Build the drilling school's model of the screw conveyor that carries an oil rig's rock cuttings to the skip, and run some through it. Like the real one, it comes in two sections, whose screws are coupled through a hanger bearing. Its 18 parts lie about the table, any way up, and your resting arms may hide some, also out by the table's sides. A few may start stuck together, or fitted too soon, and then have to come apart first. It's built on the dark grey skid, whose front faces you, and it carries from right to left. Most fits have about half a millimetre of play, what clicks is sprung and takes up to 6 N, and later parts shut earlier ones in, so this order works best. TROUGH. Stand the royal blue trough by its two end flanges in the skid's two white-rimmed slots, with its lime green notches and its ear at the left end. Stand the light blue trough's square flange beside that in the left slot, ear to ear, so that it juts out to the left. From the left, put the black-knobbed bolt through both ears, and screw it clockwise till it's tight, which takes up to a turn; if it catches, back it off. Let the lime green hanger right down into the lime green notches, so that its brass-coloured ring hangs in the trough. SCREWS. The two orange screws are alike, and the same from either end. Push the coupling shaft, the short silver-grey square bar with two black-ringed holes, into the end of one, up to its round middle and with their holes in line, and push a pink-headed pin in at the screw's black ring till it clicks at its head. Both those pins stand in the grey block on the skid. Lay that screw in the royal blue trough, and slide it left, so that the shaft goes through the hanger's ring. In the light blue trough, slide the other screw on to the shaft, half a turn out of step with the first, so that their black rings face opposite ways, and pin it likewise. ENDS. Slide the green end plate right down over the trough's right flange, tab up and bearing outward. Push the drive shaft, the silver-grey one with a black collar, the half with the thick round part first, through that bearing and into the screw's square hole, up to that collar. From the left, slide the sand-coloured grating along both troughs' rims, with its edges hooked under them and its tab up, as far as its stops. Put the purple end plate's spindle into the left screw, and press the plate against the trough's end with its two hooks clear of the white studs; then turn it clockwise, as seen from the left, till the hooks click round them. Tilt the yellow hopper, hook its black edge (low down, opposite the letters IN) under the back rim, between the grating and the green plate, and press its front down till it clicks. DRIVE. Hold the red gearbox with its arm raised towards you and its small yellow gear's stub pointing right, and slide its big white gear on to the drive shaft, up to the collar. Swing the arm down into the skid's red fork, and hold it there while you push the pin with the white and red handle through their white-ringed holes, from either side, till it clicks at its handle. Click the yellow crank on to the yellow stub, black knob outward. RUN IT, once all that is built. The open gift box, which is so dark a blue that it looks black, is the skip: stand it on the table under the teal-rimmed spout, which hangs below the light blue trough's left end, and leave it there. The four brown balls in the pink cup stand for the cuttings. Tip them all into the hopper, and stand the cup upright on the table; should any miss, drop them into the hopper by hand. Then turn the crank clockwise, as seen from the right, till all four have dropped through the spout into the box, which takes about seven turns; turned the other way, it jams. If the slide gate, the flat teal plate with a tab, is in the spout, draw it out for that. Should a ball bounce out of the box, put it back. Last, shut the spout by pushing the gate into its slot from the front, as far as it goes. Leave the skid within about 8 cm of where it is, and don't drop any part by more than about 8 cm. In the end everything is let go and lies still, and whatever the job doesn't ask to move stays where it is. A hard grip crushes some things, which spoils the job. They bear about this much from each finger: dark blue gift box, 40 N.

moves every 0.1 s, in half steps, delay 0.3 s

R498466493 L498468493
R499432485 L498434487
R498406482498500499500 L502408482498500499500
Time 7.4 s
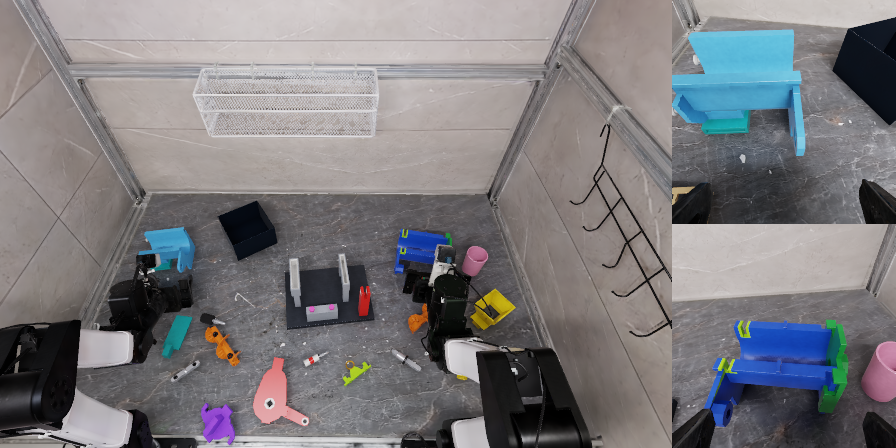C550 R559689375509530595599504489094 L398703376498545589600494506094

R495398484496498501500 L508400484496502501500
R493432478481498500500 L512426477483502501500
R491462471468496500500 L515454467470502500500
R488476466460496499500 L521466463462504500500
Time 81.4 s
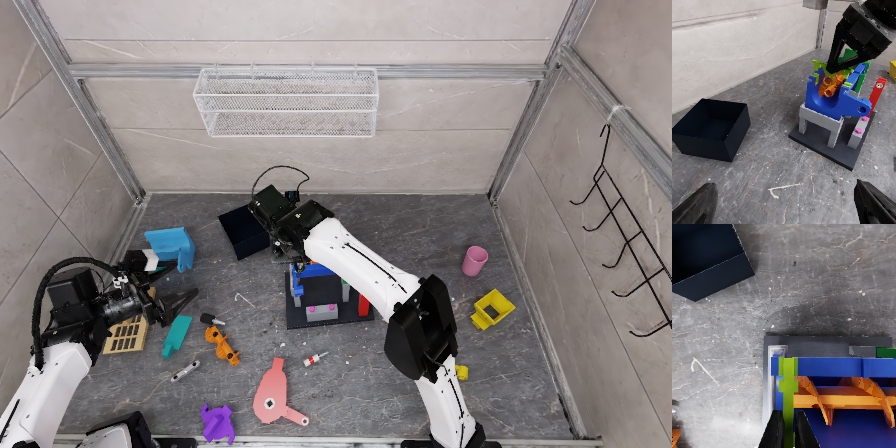C550 R478674374493587549599502511009 L424666353573525564566499425088

R501494496
R501498496
R501498496
R499500496
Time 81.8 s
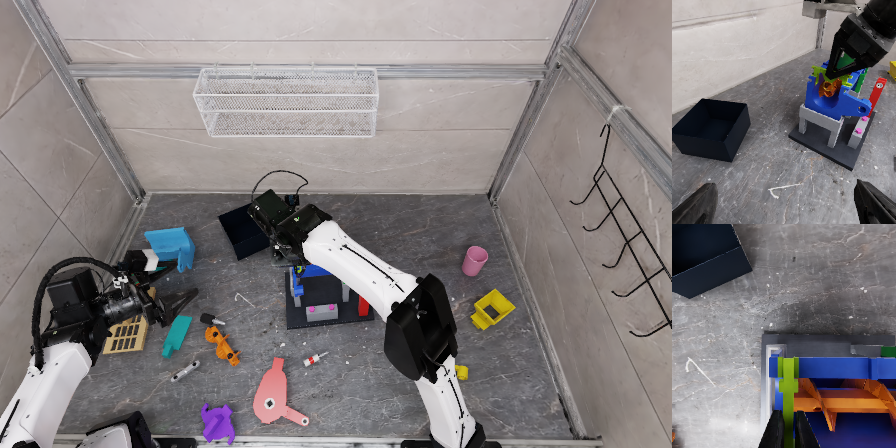C550 R478675374493587549599502511009 L424666353573525564566499425088

R499500497503500503492
R500506500
R502508501
R502506501
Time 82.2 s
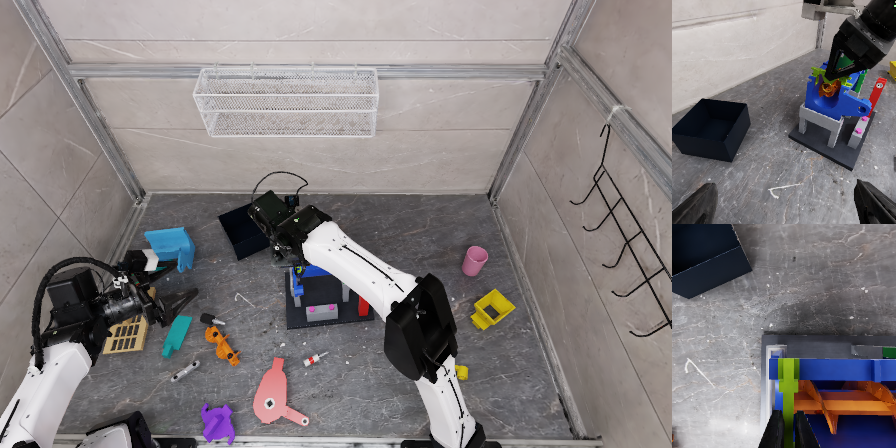C550 R478676375493587549599502511009 L424666353573525564566499425088

R505512498
R504516495497500501492
R503522492
R503522491494498498492
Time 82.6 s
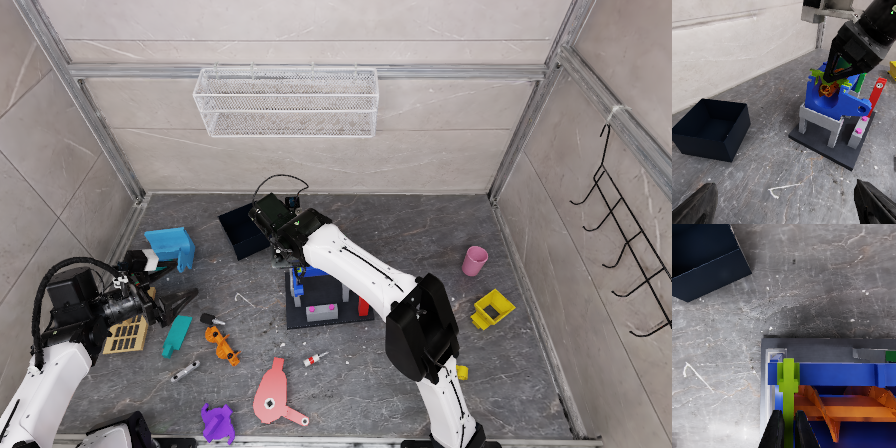C550 R478677375493586551599502510009 L424666353573525564566499425088

R503522491494498498492
R503522491492498497492
R503522491492498497492
R503522491492498497492
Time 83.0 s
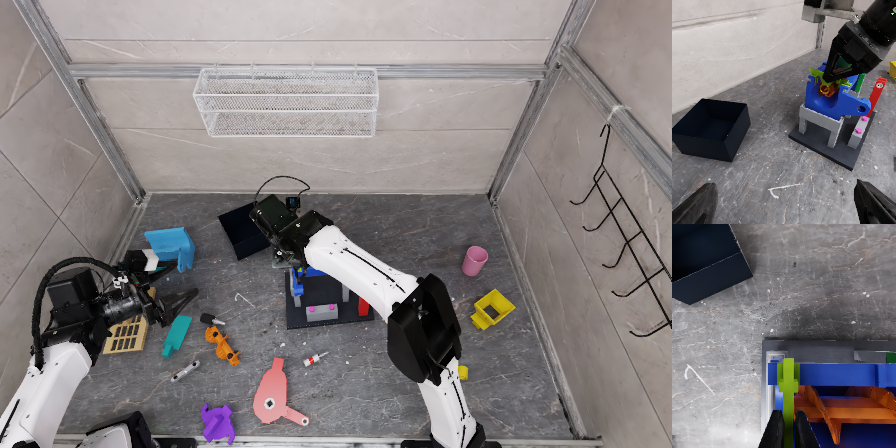C550 R478677375492585552599503510009 L424666353573525564566499425088

R503522491492498497492
R503522491492498497492
R503522491492498497492
R503520491492500497492
R504520493493500496492
R504520493493500496492
R504520493493500496492
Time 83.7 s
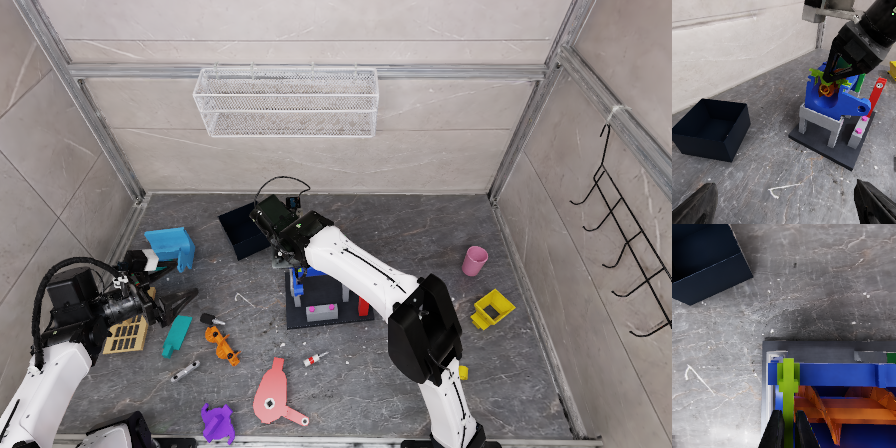C550 R478677375492585552599504510009 L424666353573525564566499425088

R504520493493500496492
R504520493493500496492
R504518493495500496492
R502516494495500496492
R502516494
R502516494
R502516494
R502516494
R502516494
R502516494
R502516494
R502516494
R502516494
R501518492491498497492
R501522490486498497492
R501522490488498498492
R501520490488498498492
R501522490489498496492
R501522490489498496492
R501520490489498496492
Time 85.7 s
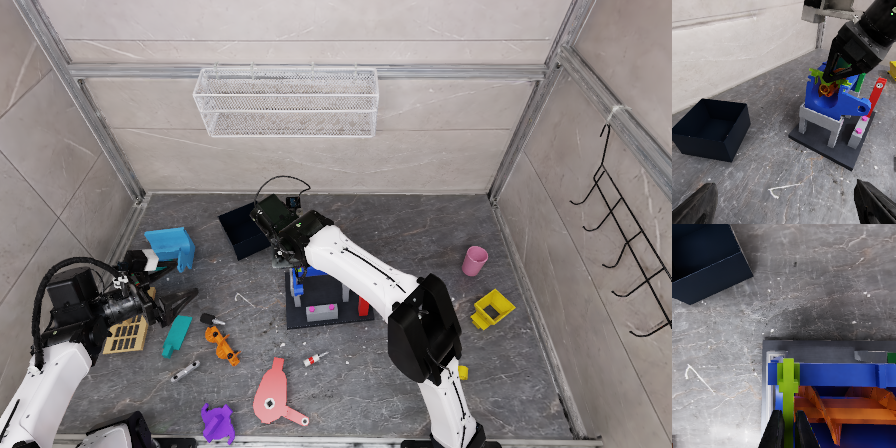C550 R478677376492585552599504510009 L424666353573525564566499425088

R501522490491498497492
R501522490491498497492
R501522490491498497492
R501522490491498497492
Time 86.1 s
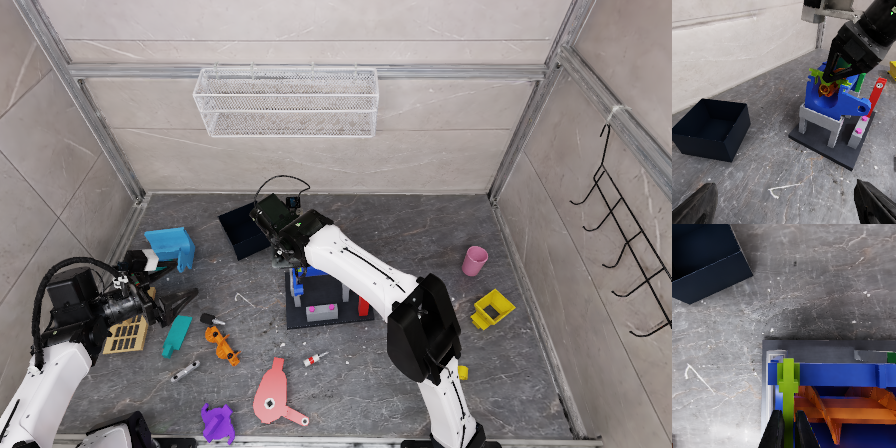C550 R478677376492585551599503510009 L424666353573525564566499425088

R501520490491498497492
R501522490491498497492
R501520490491498497492
R501522490491498497492
R503516492489498496492
R503510497487498495492
R503504499487500495492
R503500503489500496492
R504488501492500497492
R504478501
R501470503
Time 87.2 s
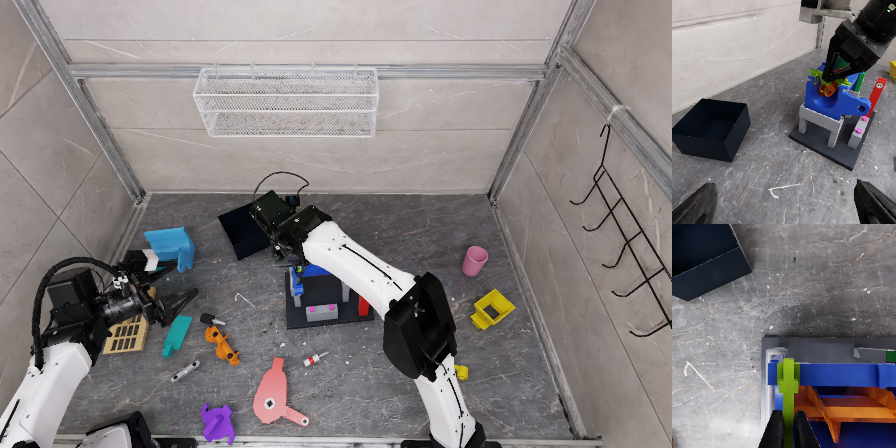C550 R478677376493587548599503510009 L424666353573525564566499425088

R500460506501500503492
R499462508505500504492
R500464506507500504492
R499462508509500505492
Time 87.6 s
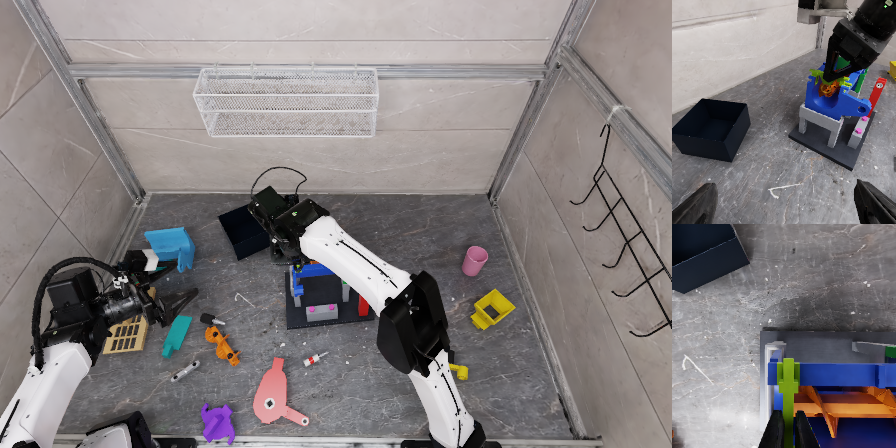C550 R478677375494590544599501510009 L424666353573525564566499425088

R499462510511502506492
R496462505511500506492
R496462499509500505492
R496464492509500505492
R496464488509500505492
R499464489509500505492
R501464492509500505492
R501464492507500504492
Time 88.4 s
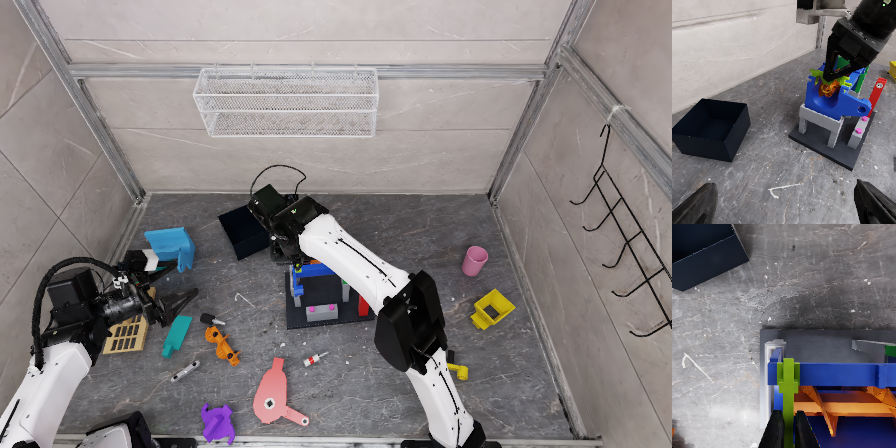C550 R478677375494590543599501510009 L424666353573525564566499425088

R501464492507500504492
R501464492507500504492
R501464492507500504492
R501464492507500504492
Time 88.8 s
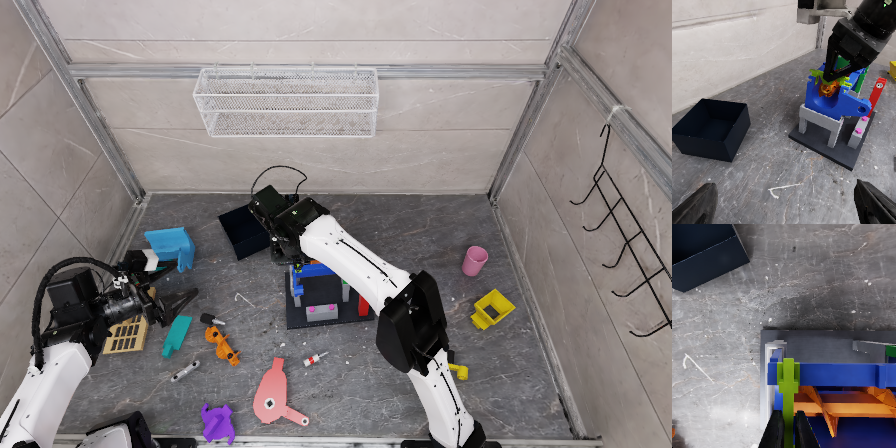C550 R478677375494590543599502510009 L424666353573525564566499425088

R499466496507500504492
R498466506509502505492
R498468512511502506492
R497474516511502506492
R495480515509502505492
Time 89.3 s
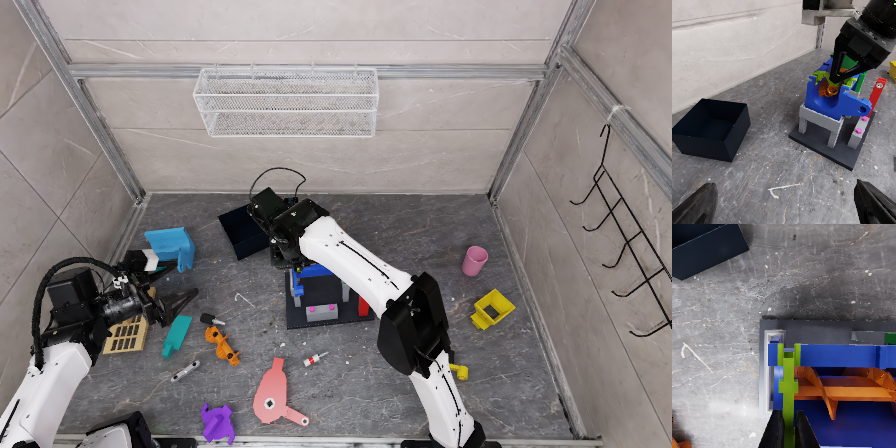C550 R479676372495591541599501512009 L424666353573525564566499425088

R495486515509502505492
R494490513507500504492
R494492511
R496496505
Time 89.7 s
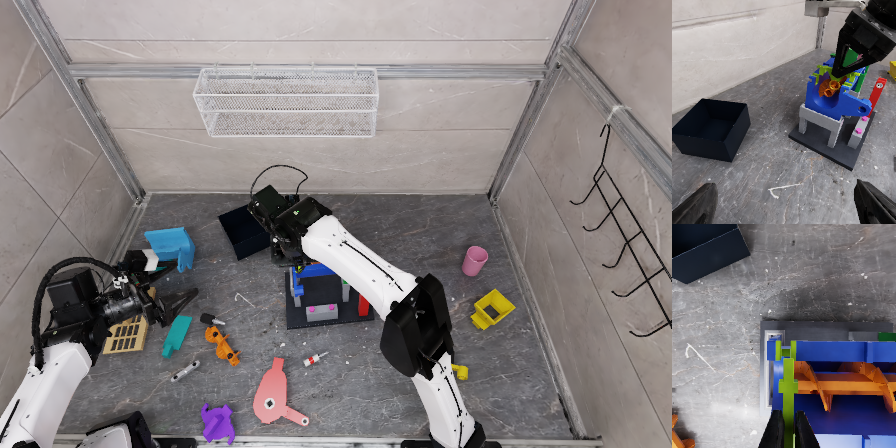C550 R479674372494590543599502511009 L424666353573525564566499425088

hold
hold
hold
hold
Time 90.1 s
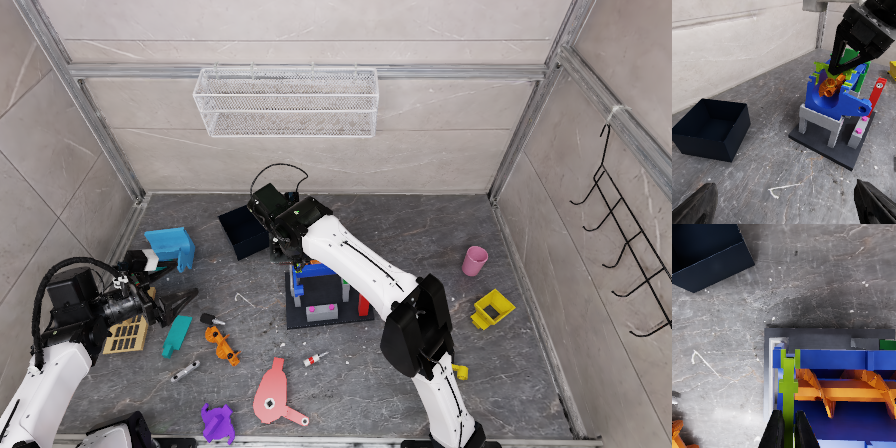C550 R478673373492589545599503511009 L424666353573525564566499425088

R499502502502502501492
R499506504504502501492
R502510501
R508516496
R506516496
R503512499
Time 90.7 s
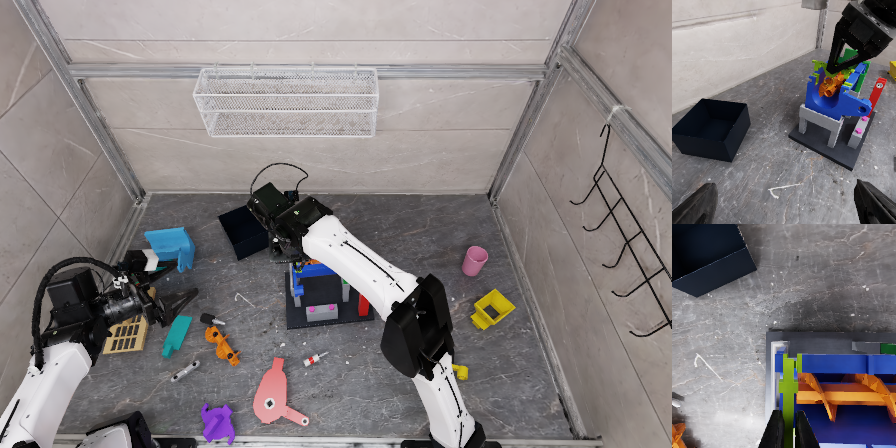C550 R478672374491588547599504511009 L424666353573525564566499425088

R500514500
R503516499
R503518499
R503520499
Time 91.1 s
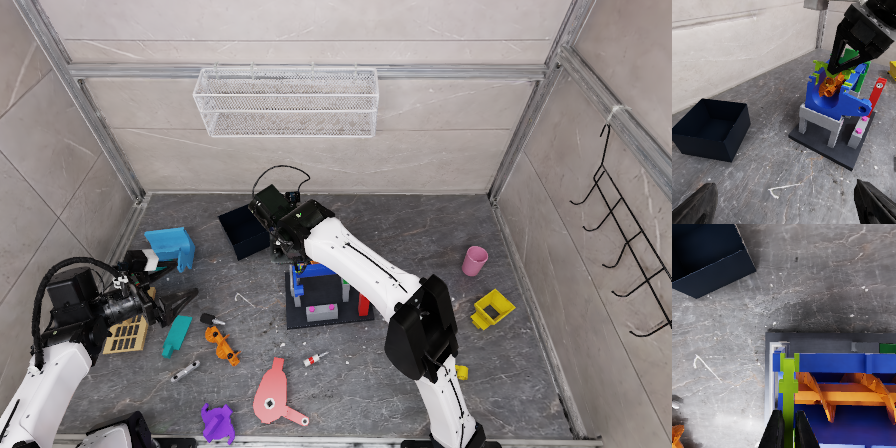C550 R478673374491587548599504511009 L424666353573525564566499425088

R503522499
R500524500499500497492
R504530501
R505532504499502497492
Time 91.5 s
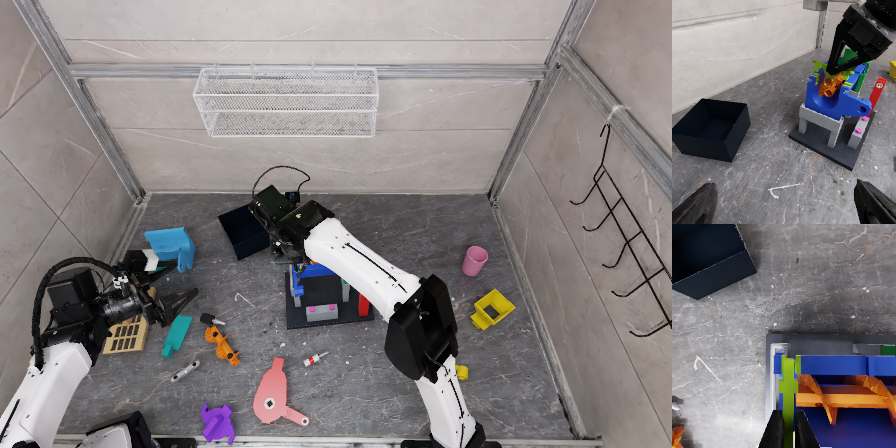C550 R478673374491587548599505511009 L424666353573525564566499425088

R507528504
R506528502
R505534498
R508540496494502494492
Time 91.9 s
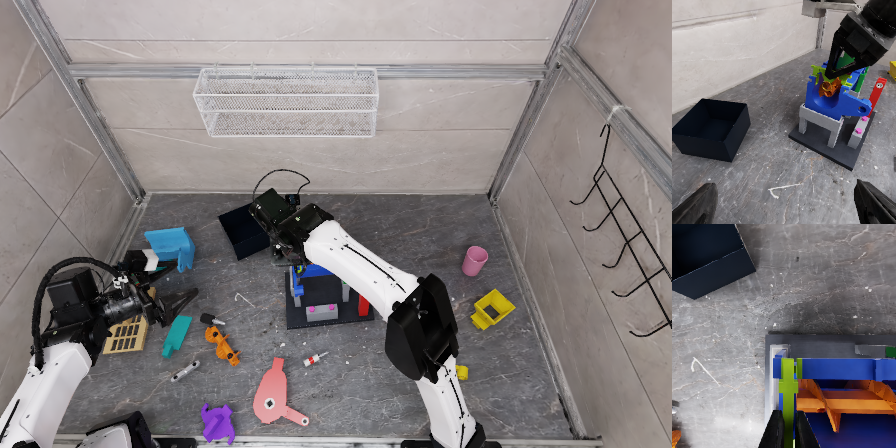C550 R478675375491587549599505511009 L424666353573525564566499425088

R508540496494502494492
R508540496492500493492
R508542496492500493492
R508540496492500493492
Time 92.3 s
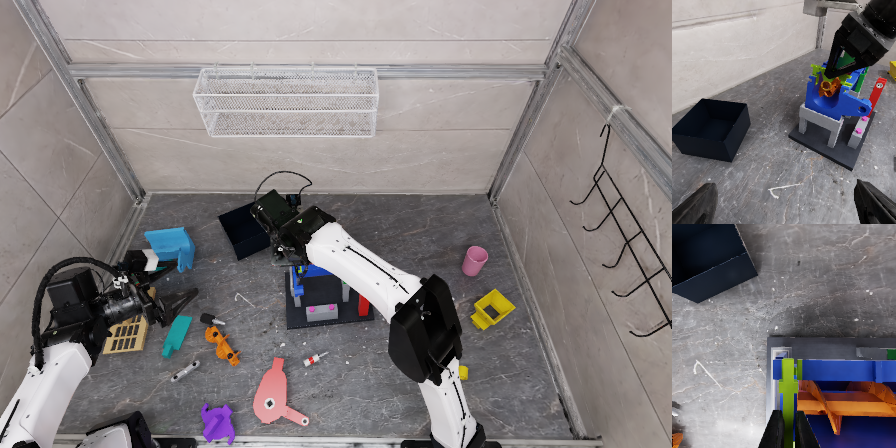C550 R478675375490586550599506511009 L424666353573525564566499425088

R508540496492500493492
R508542496492500493492
R508540496492500493492
R506540496490500492492
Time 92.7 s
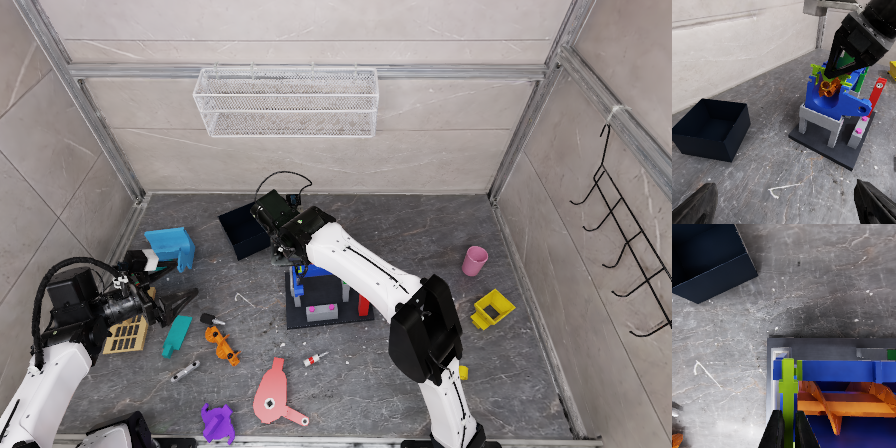C550 R478675375489586550599506511009 L424666353573525564566499425088

R506540496490500492492
R506540496490500492492
R506540496491500490492
R506538496491500490492
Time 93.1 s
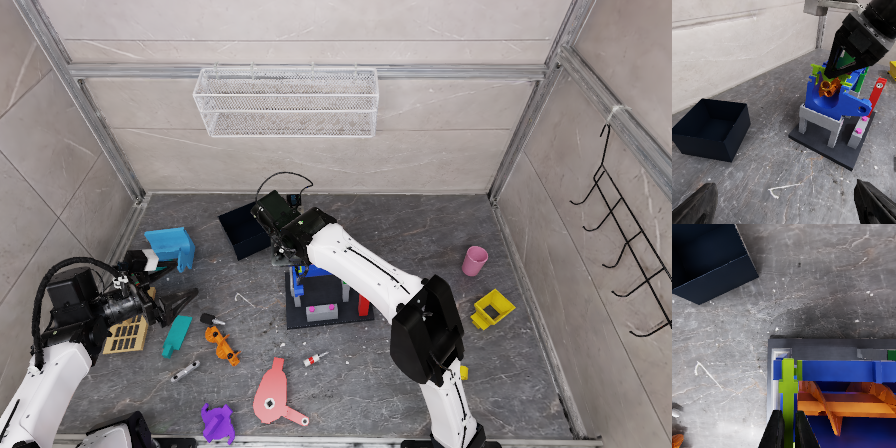C550 R478675375489585551599507511009 L424666353573525564566499425088

R506538496490500492492
R506538496490500492492
R506538496490500492492
R506538496490500492492
R506538496490500492492
R506538496490500492492
R504528495491500490492
R500518494489498488492
R498508495489498488492
R497498497491498489492
R494488498496498494492
R494476500
R494476500
R494478498
